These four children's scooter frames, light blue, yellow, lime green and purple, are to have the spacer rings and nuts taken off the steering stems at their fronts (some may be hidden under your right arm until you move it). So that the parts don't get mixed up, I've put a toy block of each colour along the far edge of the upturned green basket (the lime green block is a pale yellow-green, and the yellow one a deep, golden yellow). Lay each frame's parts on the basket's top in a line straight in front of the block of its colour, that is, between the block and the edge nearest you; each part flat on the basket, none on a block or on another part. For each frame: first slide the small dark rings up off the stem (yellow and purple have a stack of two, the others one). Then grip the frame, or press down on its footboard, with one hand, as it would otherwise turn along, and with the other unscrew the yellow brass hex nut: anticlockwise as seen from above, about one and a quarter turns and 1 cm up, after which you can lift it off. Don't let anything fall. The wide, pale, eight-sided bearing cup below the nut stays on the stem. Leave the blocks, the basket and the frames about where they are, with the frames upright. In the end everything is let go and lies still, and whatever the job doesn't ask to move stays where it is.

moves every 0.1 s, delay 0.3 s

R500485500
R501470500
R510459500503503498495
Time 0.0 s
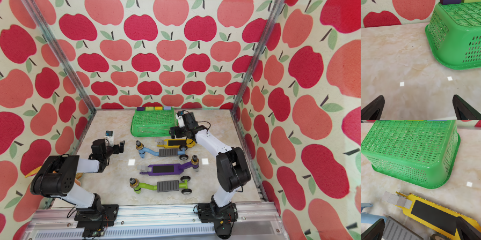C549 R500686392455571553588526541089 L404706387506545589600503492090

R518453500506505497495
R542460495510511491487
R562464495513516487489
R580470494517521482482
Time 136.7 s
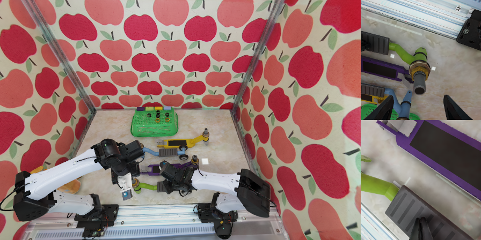C549 R488711320459589519577523560000 L449676316506600500405506468065

R500503500 L503525499
R501504500 L507524502502501497500
R505511498499500498500 L509519504503500495500
R510518496498500495500 L510514505503500495500
R516522493496500492500 L510509505503500495500
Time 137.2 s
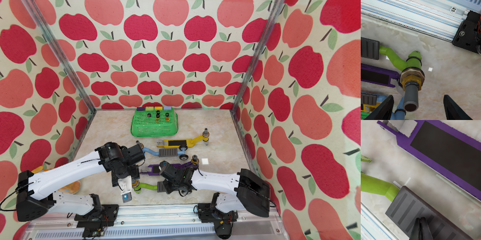C549 R487711320458589519576523560000 L447683314502600497405501468065

R522527490495500488500 L509506505503500496500
R528531488493500485500 L508503504503500496500
R533535485492500483500 L507500504502500496500
R538538483491500481500 L506499504502500497488
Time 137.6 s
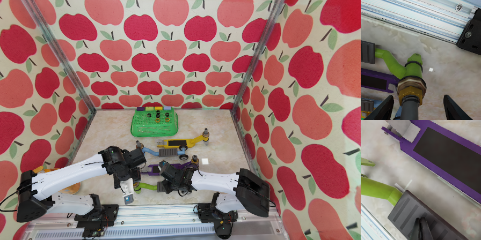C549 R486711321455587520576525561000 L447688314503600498405502468065

R543542481490500478500 L505498503502500497488
R544542481490500478500 L504498503502500498494
R544540481490500478500 L504498503
R543539481490500479500 L504499503
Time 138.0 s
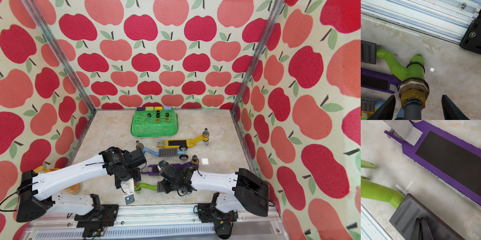C549 R485711321454586521575526561000 L448689314504600499405503468057

R544539481490500478500 L503499502
R544538481490500478500 L502499502
R544538481490500478500
R544538481490500478500
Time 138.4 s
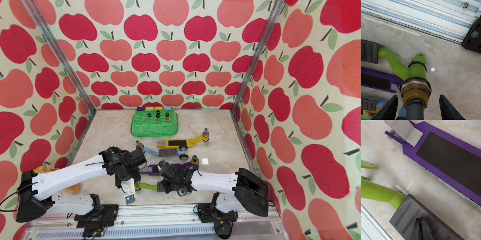C549 R484711321453586521575526561000 L449689315505600499405505468054

R544538481490500478500
R544538481490500478500 L500499501500500500464
R544539481490500478500 L500499500500500500464
R544538481490500478500 L500499500500500499481
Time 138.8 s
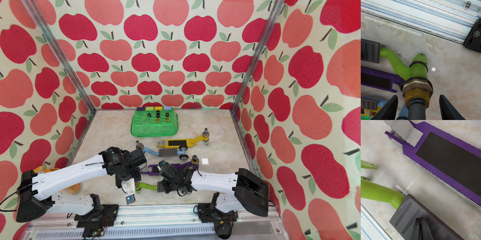C549 R484711321453586521575526561000 L449689315505600500405505468054

R544538481490500478500 L499499500500500500490
R544538481490500478500 L499500500498479500490
R544538481490500478500 L499502500497457500490
R544538481490500478500 L499501500495430500490
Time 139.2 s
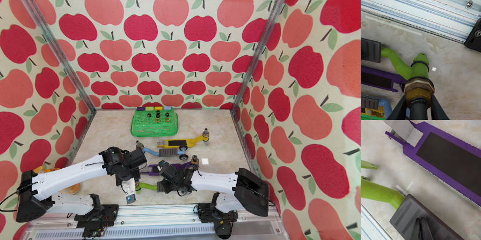C549 R484711321453586521575526561000 L450689315506600500405506468030

R544538481490500478500 L499501500493410500490
R544538481490500478500 L498501499492397500490
R544539481490500478500 L499501499492390500490
R544538481490500478500 L499501499491384500490
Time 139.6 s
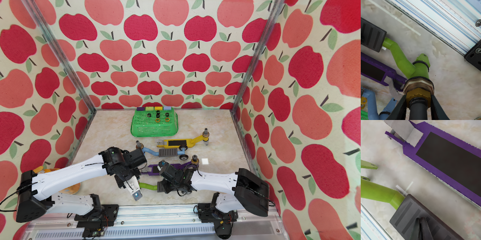C549 R484711321453586521575526561000 L450689315506600501424505435030

R544539481490500478500 L498501499490376500490
R544539480490500478500 L498500499489369500490
R544539481490500478500 L498500499489361500490
R544539480490500478500 L498500499488354500490
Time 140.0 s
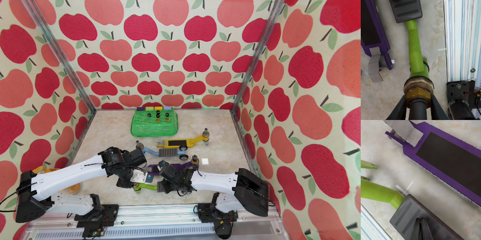C549 R484711321453586521575526561000 L450688316506600501496501400030

R544539480490500478500 L499500499487347500490
R545539480490500478500 L499500499488358500490
R545539480490500478500 L499500499489369500490
R545539480490500478500 L499501499491392500490
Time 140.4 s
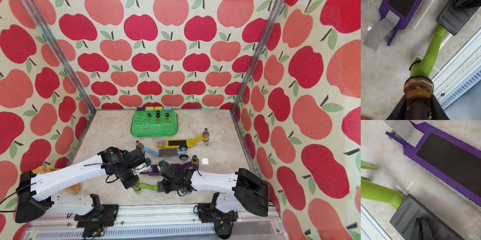C549 R484711321453586521575526561000 L449688316506600501570497429030

R545538480490500478500 L499501499493416500490
R545538480489501478500 L499501499494440500490
R545539480489500478500 L499501499496462501490
R545539480489501478500 L500501499497479501490
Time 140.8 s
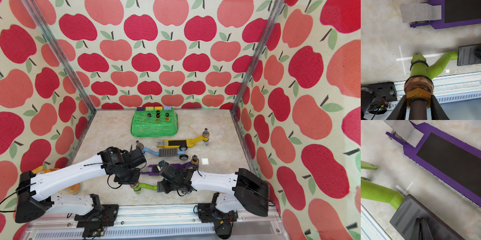C549 R484711321453586521575526561000 L449688316506600501600494503030

R545539480489500478500 L500502499498488501490
R545539480490500478500 L500502499498492501523
R545538480489500478500 L500502499498494501523
R545538480489500478500 L500502500499496501516
